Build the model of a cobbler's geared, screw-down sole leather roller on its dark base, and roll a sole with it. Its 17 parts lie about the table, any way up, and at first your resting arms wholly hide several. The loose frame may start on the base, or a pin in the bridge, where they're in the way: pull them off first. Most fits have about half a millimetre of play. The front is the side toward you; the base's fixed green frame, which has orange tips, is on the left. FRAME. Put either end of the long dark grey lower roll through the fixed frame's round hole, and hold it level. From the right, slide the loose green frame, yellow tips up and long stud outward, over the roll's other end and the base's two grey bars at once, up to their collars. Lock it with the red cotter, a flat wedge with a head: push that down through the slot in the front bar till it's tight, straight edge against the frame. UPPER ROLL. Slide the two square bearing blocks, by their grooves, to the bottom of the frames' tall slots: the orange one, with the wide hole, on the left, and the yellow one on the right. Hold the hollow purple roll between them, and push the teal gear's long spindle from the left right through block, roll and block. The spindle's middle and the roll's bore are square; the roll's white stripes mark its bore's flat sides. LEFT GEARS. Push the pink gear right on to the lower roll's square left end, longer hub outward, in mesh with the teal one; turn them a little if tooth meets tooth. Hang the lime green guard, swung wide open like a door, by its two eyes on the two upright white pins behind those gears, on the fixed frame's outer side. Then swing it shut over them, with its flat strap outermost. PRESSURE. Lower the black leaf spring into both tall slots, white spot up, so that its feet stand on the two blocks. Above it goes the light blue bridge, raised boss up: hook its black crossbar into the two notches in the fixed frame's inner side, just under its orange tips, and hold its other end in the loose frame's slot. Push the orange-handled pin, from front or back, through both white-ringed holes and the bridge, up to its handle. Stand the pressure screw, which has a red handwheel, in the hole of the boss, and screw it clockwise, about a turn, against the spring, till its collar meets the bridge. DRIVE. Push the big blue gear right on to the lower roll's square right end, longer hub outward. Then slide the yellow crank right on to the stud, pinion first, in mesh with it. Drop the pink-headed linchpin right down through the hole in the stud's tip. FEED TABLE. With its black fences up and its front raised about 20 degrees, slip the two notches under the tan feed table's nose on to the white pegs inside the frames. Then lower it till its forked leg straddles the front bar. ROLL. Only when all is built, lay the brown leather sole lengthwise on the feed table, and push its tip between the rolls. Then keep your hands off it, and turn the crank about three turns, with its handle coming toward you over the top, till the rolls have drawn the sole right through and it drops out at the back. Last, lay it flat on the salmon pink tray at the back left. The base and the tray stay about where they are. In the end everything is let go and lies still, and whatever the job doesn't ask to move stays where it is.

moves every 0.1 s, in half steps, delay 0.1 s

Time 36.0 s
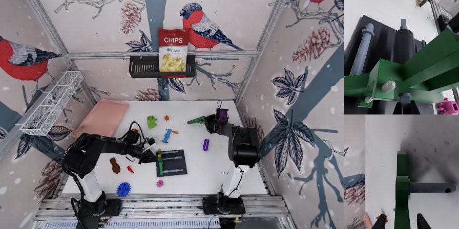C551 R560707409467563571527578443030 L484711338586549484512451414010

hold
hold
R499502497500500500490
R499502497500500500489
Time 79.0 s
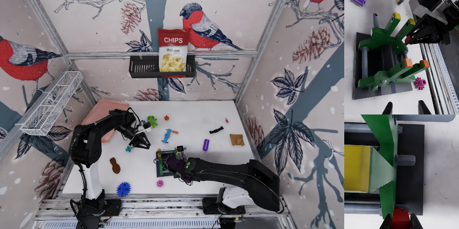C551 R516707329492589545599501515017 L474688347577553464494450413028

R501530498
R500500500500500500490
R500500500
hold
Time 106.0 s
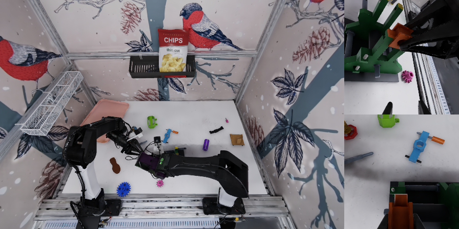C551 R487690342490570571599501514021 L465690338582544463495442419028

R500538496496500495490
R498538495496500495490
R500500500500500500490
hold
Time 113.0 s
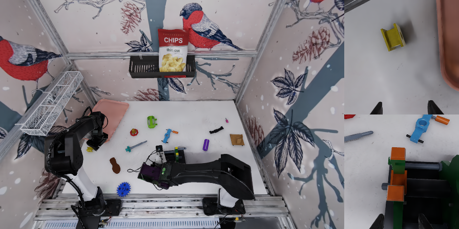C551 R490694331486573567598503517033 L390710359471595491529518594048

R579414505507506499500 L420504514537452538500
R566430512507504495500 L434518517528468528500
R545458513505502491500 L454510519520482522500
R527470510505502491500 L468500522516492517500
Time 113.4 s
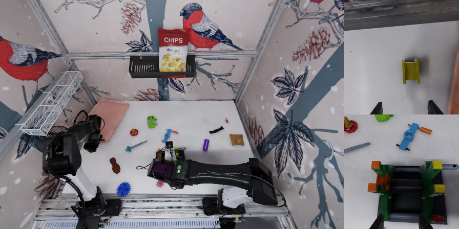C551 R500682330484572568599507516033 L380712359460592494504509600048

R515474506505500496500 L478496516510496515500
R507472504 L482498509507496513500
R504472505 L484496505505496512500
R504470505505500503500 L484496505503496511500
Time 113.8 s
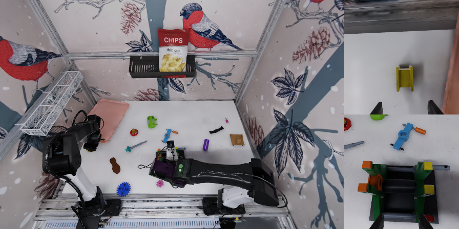C551 R502682331487573567599503516033 L378713361458591497502505600048

R502472505505502503500 L486496504503498508500
R503478504505502503500 L492498503502498505500
R503488504 L495500502
R504498502
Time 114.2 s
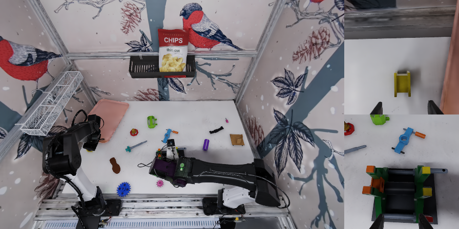C551 R502679331486571568599504516033 L376712361455589498501503600048

hold
hold
hold
hold
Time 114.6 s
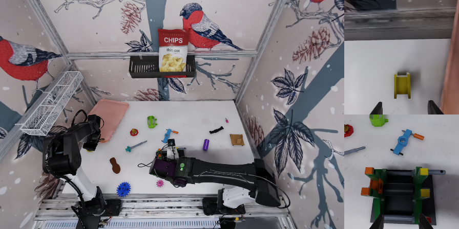C551 R503678331486571569599504515033 L376712361454589498501503600048

hold
L496514498
L491524495
L488530496
L488526501
L491520509
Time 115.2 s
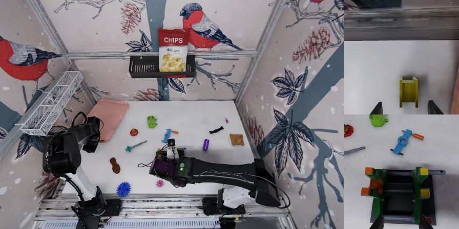C551 R503678331487571569599504515033 L375716359454589496499504600048

L493516510
L493516510
L494512508
L494512508
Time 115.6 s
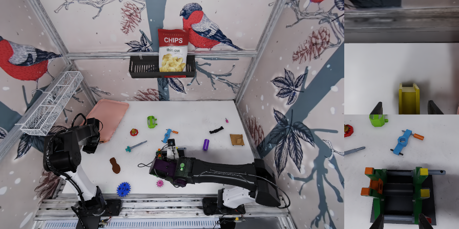C551 R503678331487571569599504515033 L373718360454589496499504600048

L494514506
L497510505
L500508504
L503502506
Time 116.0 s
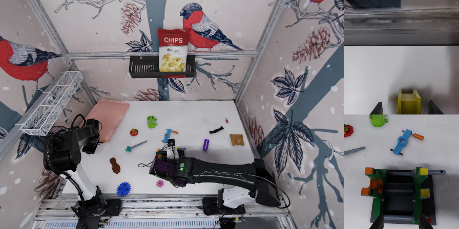C551 R503678331487571569599504515033 L372720360454589496499503600048

L504502505
L504502505
L504502505500504500488
L503502504500504500488
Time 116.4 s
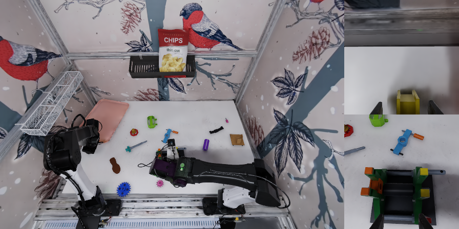C551 R503679331487571569599504515033 L371720360454589497499503600046

L504502502500504500492
L504500502
L504500502
L503498504
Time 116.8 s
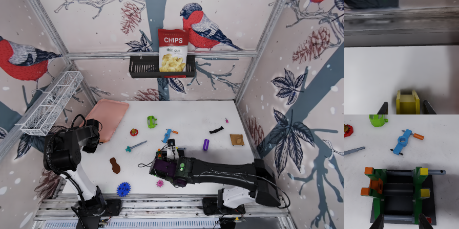C551 R503679331487571569599504515033 L372721360454588497500503600037

L502498501501500498490
L502498501501500498490
L502498501500500500494
hold
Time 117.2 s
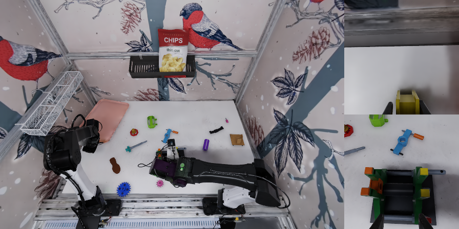C551 R503679331487571569599504515033 L372721360454589497500503600027

hold
hold
L500498500500500500474
L500498500500500500474
L500498500500500500481
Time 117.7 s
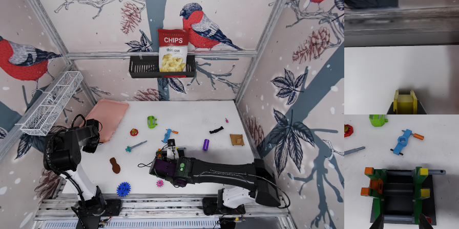C551 R503679331487571569599504515033 L372721360454589497500503600020

L500498500500500500481
L500498500500500500481
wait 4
L503470504
L504442505
L543426525503510499490
L580416545504520500490
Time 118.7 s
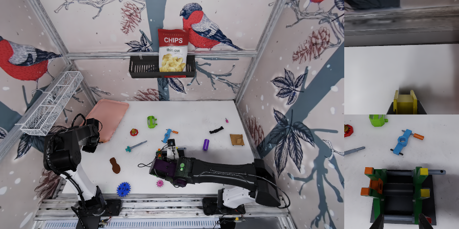C551 R503679331487571569599504515033 L372718360454589496501506600021

L621426553504530500490
L639440546501530498490
R511504508487498495500 L641446529500528500490
R520510517474496489500 L639446519500526500490
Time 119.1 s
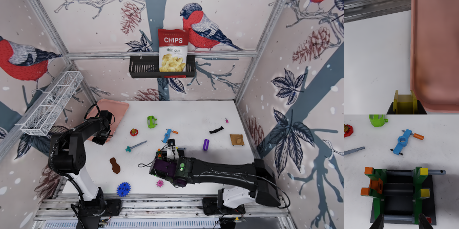C551 R503679331487571569599504515033 L393708370455589507521504598021

R539510525451492485500 L640448509500528500490
R544506523436484484500 L642450501500528500490
R548496512421474495500 L642452493499530502490
R548498496412466503500 L640452488499532502490
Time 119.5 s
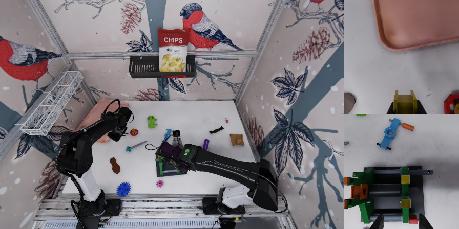C551 R511679339491584554599504510033 L419700374458589517541502591021

R542502481412460521500 L638456483498534504490
R530502473416458539500 L636462479497536505490
R518502474430458560500 L637466473497538505490
R507494483444462577500 L636466470497540505490
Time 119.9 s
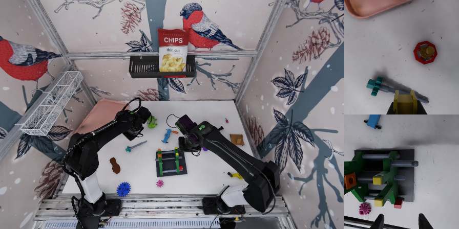C551 R522679343479596519598519511033 L446692372464589527561500579021

R499490497464468590500 L634466465497542505490
R496494507478474597500 L633468462499544506490
R503492515497482600500 L633470455498548508490
R506480531514490602500 L633472450498550508490
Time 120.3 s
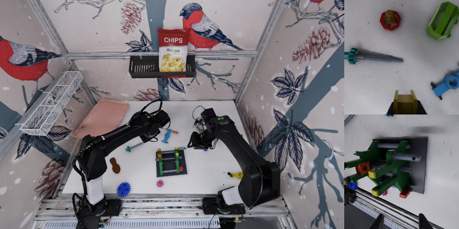C551 R529681345445583500583555506033 L472686366473589536579499561021

R510466537529496595500 L630474442496552507490
R513458539537500585500 L627476436496554507490
R510456532538500570500 L622482424492554507490
R511456526534502556500 L619486416488554505490
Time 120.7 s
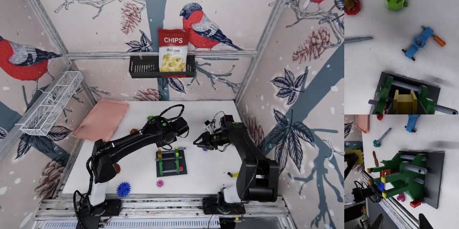C551 R535681350418556510557582508033 L496680356485589543594499535021

R500464518526498541500 L586504432472542501490
R493470510517496527500 L553518451459532501490
R488478505511494522500 L518536475460518504490
R490484502507494517500 L497548489464508504490
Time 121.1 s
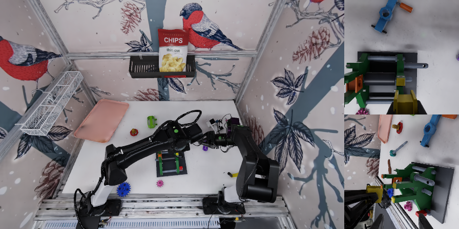C551 R537677353411543517545588516033 L512679345496594535599500513021

R491486500503496515500 L491540491476504503490
R491488500501496514500 L495528493486502501490
R493490501501498512500 L498520495492502503490
R496492500500498509500 L500514500
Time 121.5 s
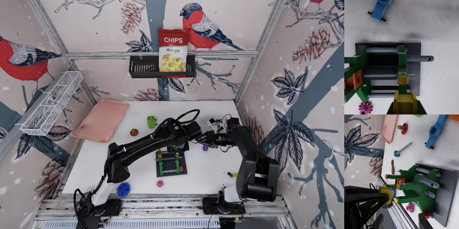C551 R536676353409539517541589519033 L511683344495597525599502511021

R498494499 L501512503
L501512503
L501510503
L498510504
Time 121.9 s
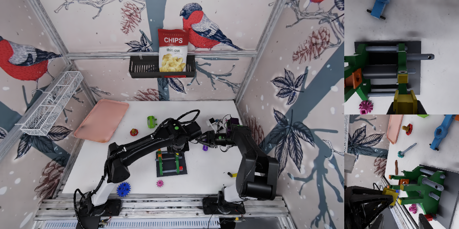C551 R535676354408535516538590520033 L512683343496597524599502510021

L498508504
L498504504
hold
hold
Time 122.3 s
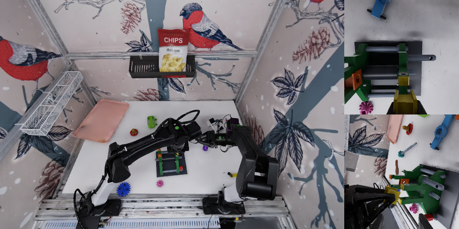C551 R535675353408535516538590520033 L511684344495597523599503511021

hold
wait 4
L501506503
L501512503
L501512503
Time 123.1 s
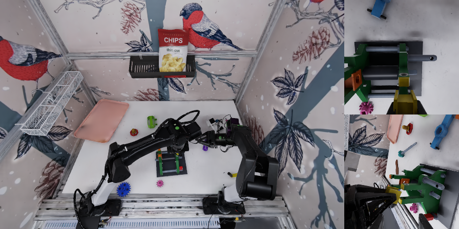C551 R535675353408535516538591519033 L511685343494597523599503510021

L501506503
L502500505
L501498503
L499498502
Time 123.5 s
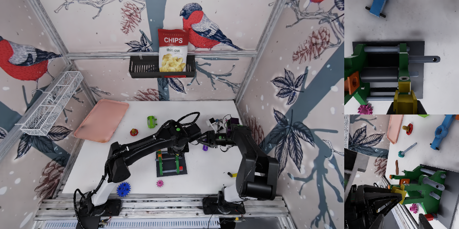C551 R535675353408535516538590520033 L511688344494597522599504510021

L497500501
L499500502
hold
hold
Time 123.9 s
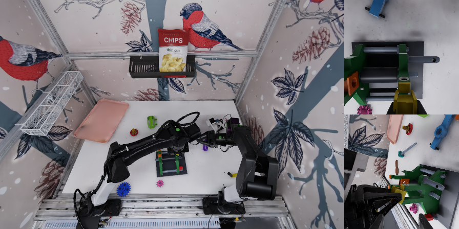C551 R535675353408535516538590520033 L511688344494597523599503510021

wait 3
L496502500
L496502500
L496502500
hold
hold
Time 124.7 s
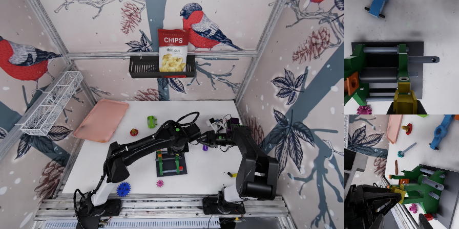C551 R535675353408536516538590520033 L511688344495597523599503510021

L496500503
L496502507498498504490
L496502507
L497500510
L499498506
L499498506
L500502504512500502490
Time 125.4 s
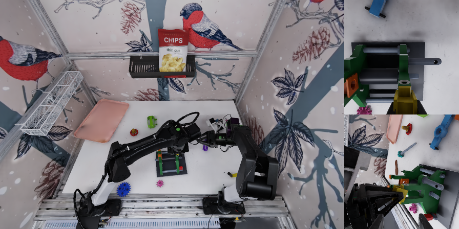C551 R535675353408536516538590520033 L511689344494597522599504511021

L502504501526500502490
L500508500538500504490
L501512503551498507490
L499516502537498506490
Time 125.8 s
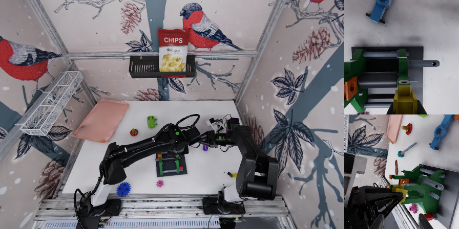C551 R535675353408536516538590520033 L511689344494594533599502511021

L500518500520496504490
L501516498505496503490
L501512494
L500516496
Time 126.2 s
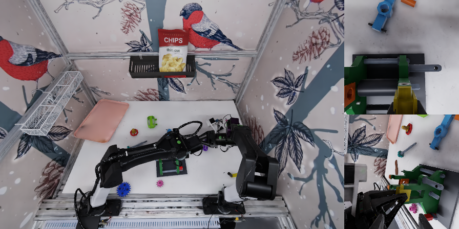C551 R535675353408536516538590519033 L511691344492590544599504511021

L500520496
L499518497
L500518496
L500520496
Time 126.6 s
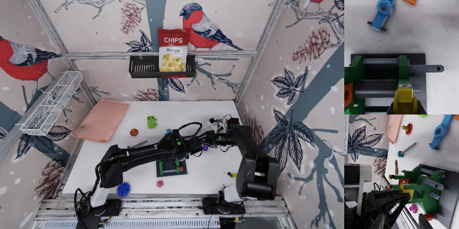C551 R535675353408536516538590519033 L511694344492589544599504511021

L500518496
L500518496
L500518496
L501518494
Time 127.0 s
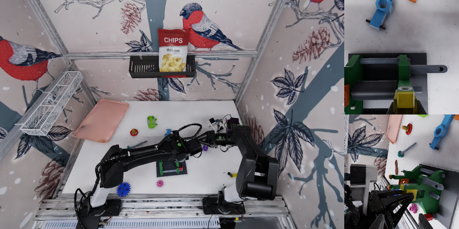C551 R535675353408536516538590519033 L511696344492589544599504511021

L500518496
L500518496
L500518496
L500520496
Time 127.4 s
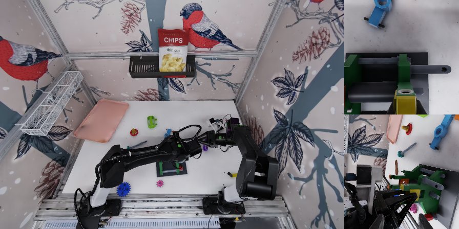C551 R535675353408536516538590519033 L511698344492589544599503511021

L501520494
L500520496
L500520496
L500520496
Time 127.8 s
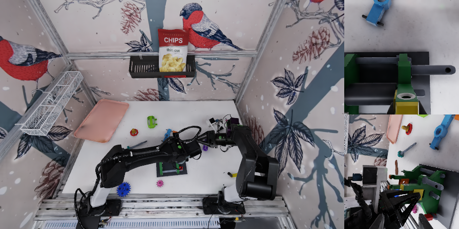C551 R535675353408536516538590519033 L511701344492589544599503511021

L501520494
L501520494
L500522496
L500522496
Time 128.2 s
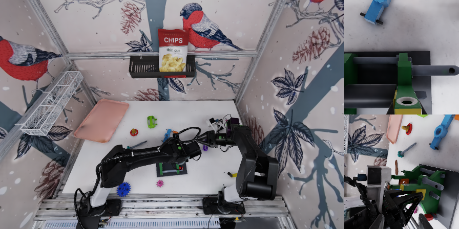C551 R535675353408536516538590519033 L511703344492589544599503511021

L500516496
L499514493
L498514495
L498514495
L498514495
L497514494
L498514495
L498514495
R502520505491500486505 L498508499499500502514
R503538508484500475505 L498502504500500500514
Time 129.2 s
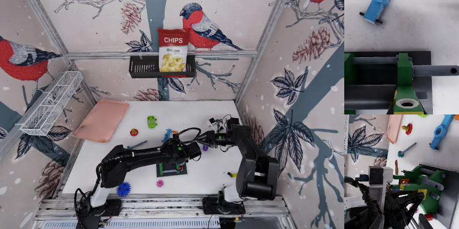C551 R536676354408536516539590519034 L511704344492589545599504511021

R512566515470502455510 L499502502500500500512
R518588517459504440507
R532600521453508426512 L503476490
R546604520453514418508 L506456476
